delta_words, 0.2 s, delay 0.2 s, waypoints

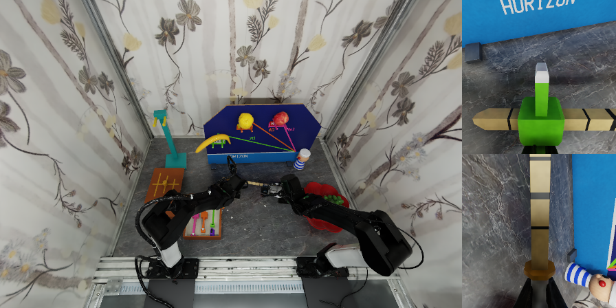R 255 826 454, -8 71 70, 12 -69 71, 14. L 18 837 469, 12 73 68, 98 0 -18, 9. Camera 912, 1 78 63, 100 -1 0

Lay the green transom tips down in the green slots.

R right 1 up 2 away 2 ccw 1 tipleft 1 close 14 L left 7 up 16 near 17 tipaway 0 open 15
